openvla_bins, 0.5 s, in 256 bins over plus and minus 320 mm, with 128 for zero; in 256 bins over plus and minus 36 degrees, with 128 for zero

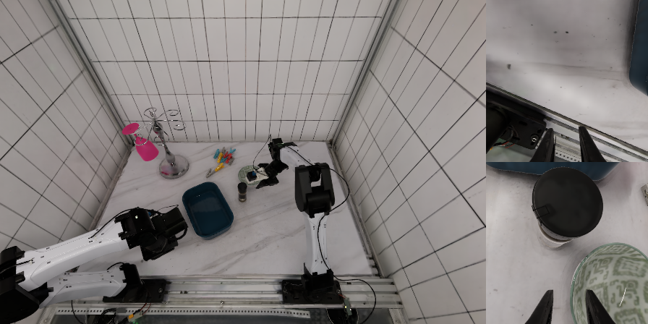R 62 97 973, -56 58 59, -41 -82 41, 34. L -265 292 734, -7 52 85, 88 -37 30, 22. Camera 870, -1 -65 -76

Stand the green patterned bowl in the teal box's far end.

128 131 130 124 128 128 93 128 128 128 128 128 128 63
